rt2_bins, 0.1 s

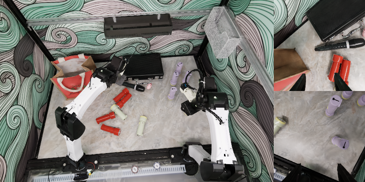R 210 -297 229, 33 15 -93, 42 -91 0, 60. L 435 62 227, 61 -5 -79, -49 -81 -32, 46. Camera -111 -27 979, 50 -2 -87, -7 -100 -2

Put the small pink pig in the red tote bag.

0 128 128 128 128 128 128 89 128 118 122 129 128 121 129
